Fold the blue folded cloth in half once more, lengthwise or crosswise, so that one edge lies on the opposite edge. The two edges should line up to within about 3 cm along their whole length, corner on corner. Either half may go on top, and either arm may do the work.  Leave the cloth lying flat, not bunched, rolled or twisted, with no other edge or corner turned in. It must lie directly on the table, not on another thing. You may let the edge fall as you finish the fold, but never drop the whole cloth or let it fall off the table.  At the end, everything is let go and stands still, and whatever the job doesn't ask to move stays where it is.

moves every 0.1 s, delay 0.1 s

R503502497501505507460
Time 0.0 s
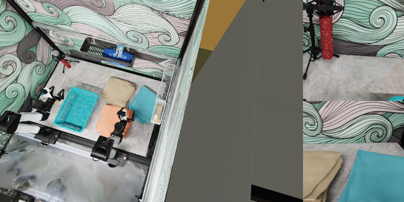C572 R454788325530514594595497470094 L307779368530503595595492470094

R506504493502509514460
R510506488503515524475
R513508484503520531500
R516510481504525538500
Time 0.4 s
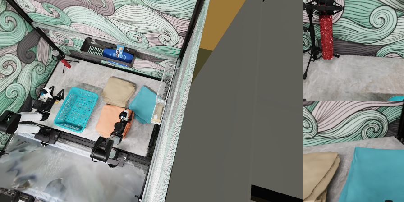C572 R455788323535516592592510463052 L307779368530503595595492470094

R518516478503528543500
R520521476502531548500
R521522476502533550500
R521521476503534551500
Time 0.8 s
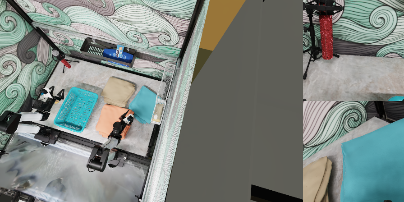C572 R459790318548527583570545445051 L307779368530503595595492470094

R520525473502534552500
R519527470501534551500
R516526470501533550500
R511522474502530547500
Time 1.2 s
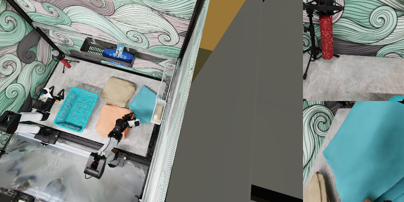C572 R465793313554545571529570434051 L307779368530503595595492470094

R508520476502527545500
R504516480502523539500
R501514482502520535500
R497512488500512524500
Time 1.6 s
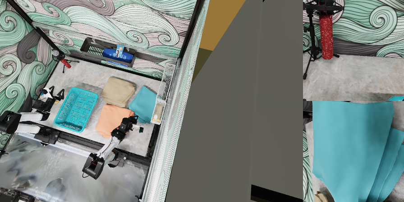C572 R470797306548566558474574438051 L307779368530503595595492470094

R495510492499507516500
R495506496499503509500
R498502498499502505500
R500499499499502503500
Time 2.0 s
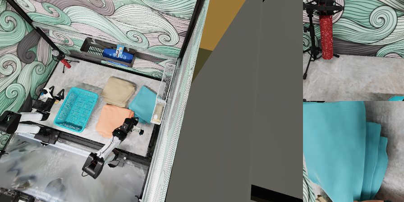C572 R469800304541573555459569440051 L307779368530503595595492470094

hold
R501498500
hold
hold
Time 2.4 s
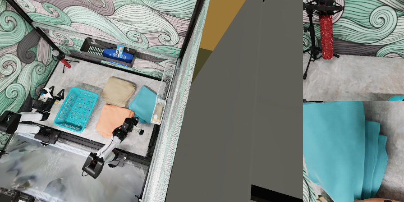C572 R469800304540574554456568441051 L307779368530503595595492470094

hold
hold
hold
hold
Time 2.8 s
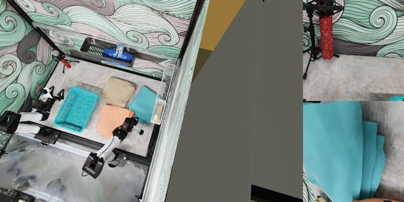C572 R469800303540574554456567440051 L307779368530503595595492470094

R506511511
R511523521
R514527526
R516520527504500497500
R518506529507499495500
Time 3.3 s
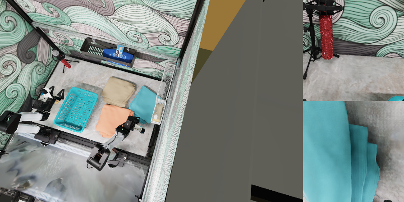C572 R471810307537579549453561437051 L307779368530503595595492470094

R518500529507499495500
R517497526506499495500
R515496522505499496500
R510498515503499497460
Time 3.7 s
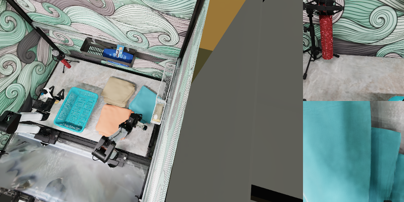C572 R476813314539576552454565439051 L307779368530503595595492470094

R506500509502499498460
R502501504502499498468
R501502503502499498488
R500501502502499498492
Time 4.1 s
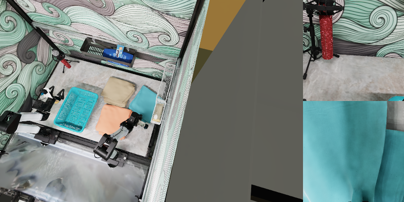C572 R477813316540575552455566440009 L307779368530503595595492470094

R500501501501499498492
R500501501501499498492
hold
R501488503
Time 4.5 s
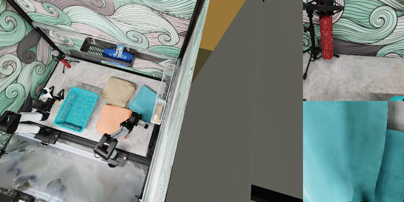C572 R478813317540575553455567441009 L307779368530503595595492470094

R503474504
R507456511
R513439519
R510452514
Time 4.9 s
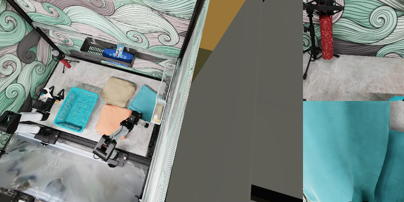C572 R479806320541574554455567441009 L307779368530503595595492470094

R503477502
R495500491495498502492
R495504491495498502493
R497500494
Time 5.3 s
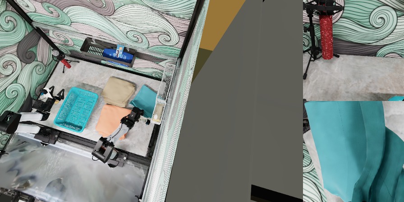C572 R482797323542573555456569442009 L307779368530503595595492470094

R498497496
R498496498
R499495499
R500495500
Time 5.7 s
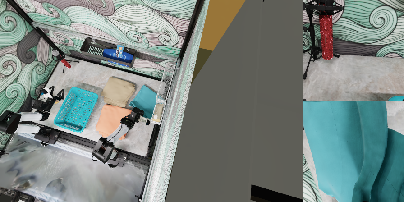C572 R481798321540575553456566440009 L307779368530503595595492470094

R500497501
hold
hold
hold
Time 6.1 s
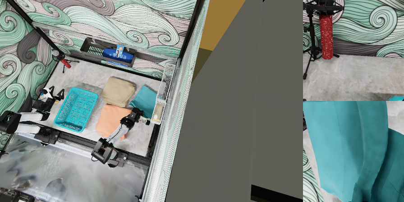C572 R481797321540574554457567440009 L307779368530503595595492470094

R506484512
R512469523500500501493
R519463535498500502493
R521473538494500505493
R519503535488500509493
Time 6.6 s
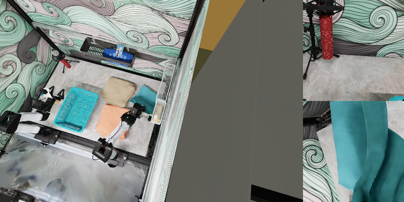C572 R486784330542572556458570442009 L307779368530503595595492470094

R518524533484500511493
R517539530485501511493
R515545528487501510493
R511545520490501508493
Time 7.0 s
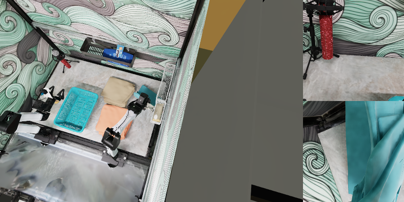C572 R495786344537579549454562436009 L307779368530503595595492470094

R507547514491501507493
R505543511491500508493
R504545511488500510493
R504547510485500512493
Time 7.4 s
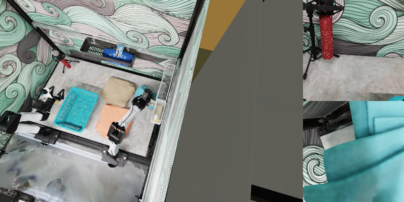C572 R501789352537579549454561436009 L307779368530503595595492470094

R503545508483500513493
R502542505483500512493
R504537505485501511493
R500530498488501509493
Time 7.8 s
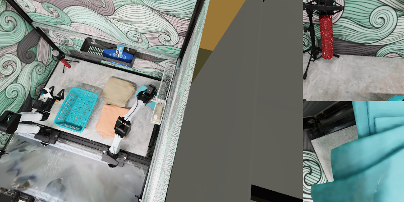C572 R505796359531586542450552431009 L307779368530503595595492470094

R497526494490501507493
R494524489492501506493
R494525490492501505493
R495526491493501505493
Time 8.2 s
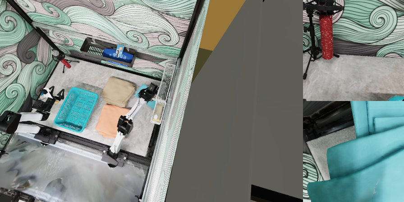C572 R506796360528588539449548429009 L307779368530503595595492470094

R495526492493501505493
R496524493494501504493
R496521492494501504493
R495520492494501504493
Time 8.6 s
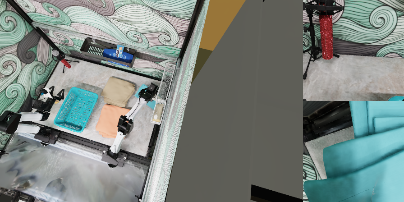C572 R506798361528588538448547429009 L307779368530503595595492470094

R495519492494501504493
R495518492494501504493
R495517492495500503493
R494516492495500503493
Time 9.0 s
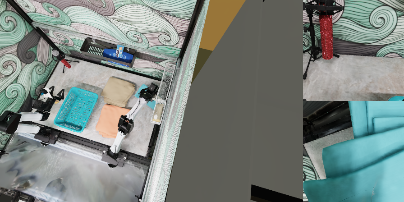C572 R506798361528588538447547429009 L307779368530503595595492470094

R494515492495500503493
R494514492495500503493
R494514492495499503493
R494514492495499503493
R494514492495499503493
R494513492495499502493
R494513492495499502493
R494513492495499502493
R494512492495499503493
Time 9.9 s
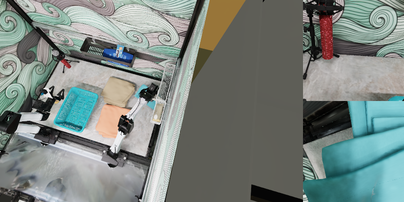C572 R506799361528588538447547429009 L307779368530503595595492470094

R494513492495499503493
R494512492495499503493
R494513492495499503493
R494512492495499503493
R494513492495499503493
R494513492495499503493
R497507496497499502504
R500501500498499500500
R500500501498499500514
R501498502
R502496503500499499505
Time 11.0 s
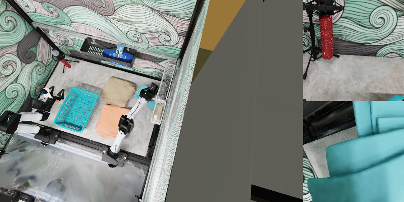C572 R506801360526590535446544428016 L307779368530503595595492470094

R506480509505499496495
R514456521514499490509
R516450526517499488511
R517448527518499487517
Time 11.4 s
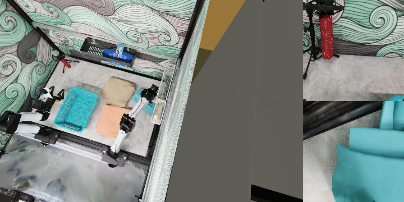C572 R504810357521594527444534425025 L307779368530503595595492470094

R518446527519499486511
R517439526520499486510
R516431525521499485505
R514421521523499483505
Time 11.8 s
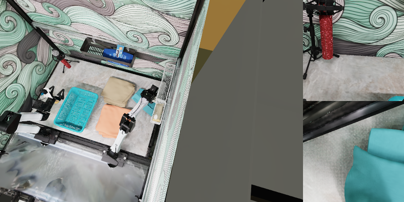C572 R505811358523593530445538426041 L307779368530503595595492470094

R512413519526499481500
R507406512528499479500
R505400510531499477500
R510404517530499478500
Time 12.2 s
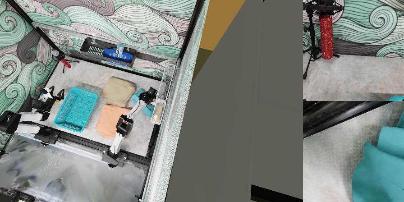C572 R501809353525591534446542427044 L307779368530503595595492470094

R517411527527500480500
R521421533525500481500
R518430529521500484500
R517432526520500485500
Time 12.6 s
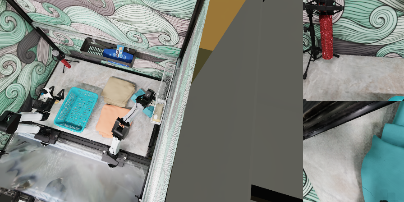C572 R501802352531586541448551431044 L307779368530503595595492470094

R516432525519500486500
R515435523518499486500
R513442521516499488500
R510455517513499491500
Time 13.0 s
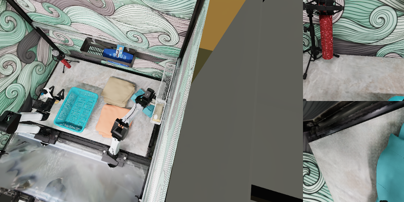C572 R503795354536581547451559435044 L307779368530503595595492470094

R507473513509499494500
R503491507504500497500
R500502503
R499505501
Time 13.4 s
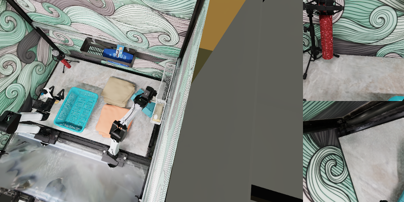C572 R506784358542573554457569442044 L307779368530503595595492470094

R499506500
R499506499
R500506499
R500506498
R500506498
R500506499
R500506498
R500506498
R486513488497500503466
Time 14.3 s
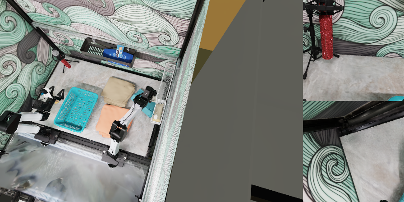C572 R506784358542572555457569442044 L307779368530503595595492470094

R471520478495500504466
R459523469494500505482
R456509470497500503500
R460497474501501501500
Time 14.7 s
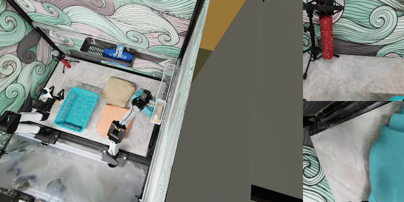C572 R496796350536580547454559434011 L307779368530503595595492470094

R463497474502502501500
R473505479503503500500
R481512483503503500500
R492512493504503499500
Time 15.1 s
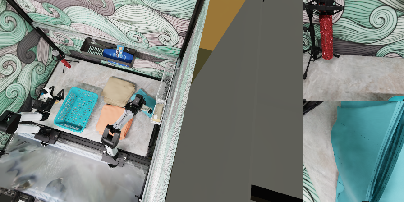C572 R483800341534582545453557432011 L307779368530503595595492470094

R499509499504502499500
R504503506505502498500
R505505507504502498500
R506511507
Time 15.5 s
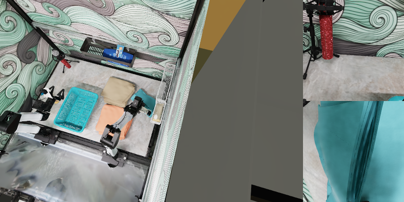C572 R482804340535581547453559434011 L307779368530503595595492470094

R507518506
R507519505
R507514506
R505502506
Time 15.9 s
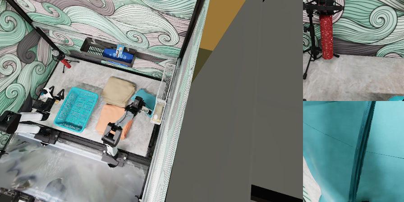C572 R483808342536580547454559434011 L307779368530503595595492470094

R504497505
R503485503
R502474502
R499457497
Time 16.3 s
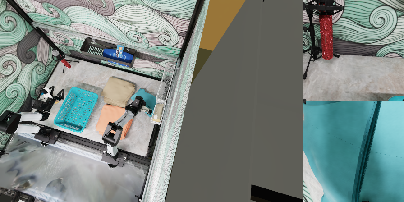C572 R484807343536580548454560435011 L307779368530503595595492470094

R494443492
R494450491
R496465494
R497487493
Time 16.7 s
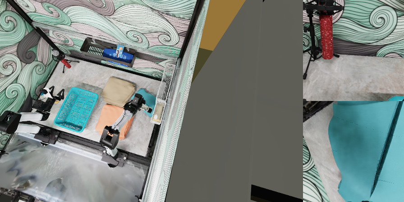C572 R484793343537579549454561436011 L307779368530503595595492470094

R497499493497501503500
R498497495
R498496497
R499494500
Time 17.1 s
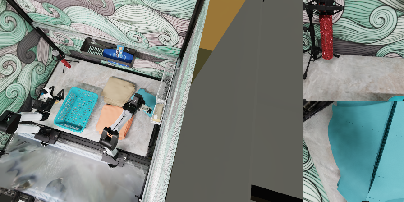C572 R483793342536581547453559434011 L307779368530503595595492470094

R500493501
R500494502
R499496501
R499497501
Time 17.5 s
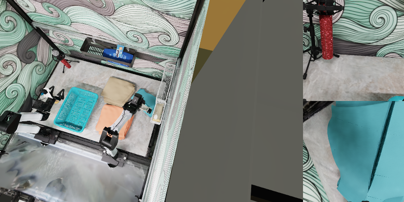C572 R483793342536581546452558434011 L307779368530503595595492470094

R500497501
R500497501
R500497501
R499498501
hold
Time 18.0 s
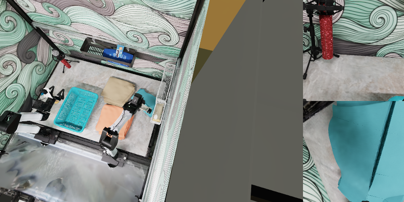C572 R483792342536581547452559435011 L307779368530503595595492470094

hold
hold
hold
R496495494502500498540
R491490487504500497540
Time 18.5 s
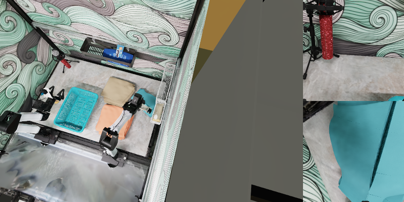C572 R483791342536581547453559435020 L307779368530503595595492470094

R485484478506500496532
R483483474507501495511
R484485477507501494506
R487489479506501494500
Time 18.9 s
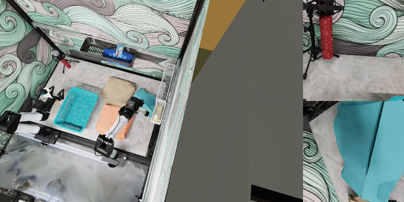C572 R478784335538576553455565439060 L307779368530503595595492470094

R494497487503502495500
R500503493501502497500
R503508499
R503511498
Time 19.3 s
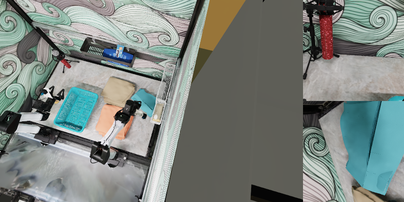C572 R475780331541571557457570443060 L307779368530503595595492470094

R502511497
R502512497497501499500
R502510497
R502507499
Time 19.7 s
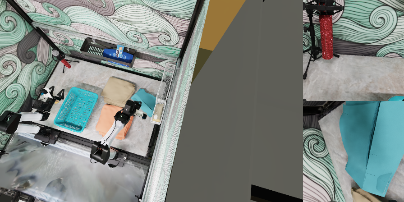C572 R475781331542571557457570443060 L307779368530503595595492470094

R501506500
R500506500
R500505500
R500504500
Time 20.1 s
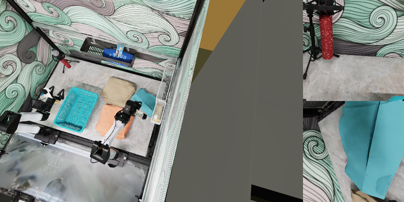C572 R476782331542572556457570443060 L307779368530503595595492470094

hold
hold
hold
hold
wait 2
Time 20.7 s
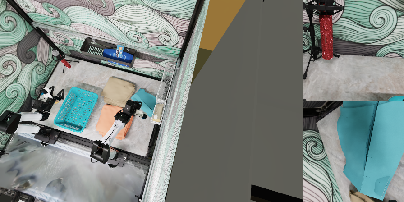C572 R476782331542572555457569442060 L307779368530503595595492470094

hold
hold
hold
hold
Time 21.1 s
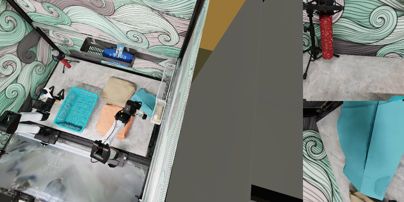C572 R476782331542572555458569442060 L307779368530503595595492470094

hold
hold
hold
hold
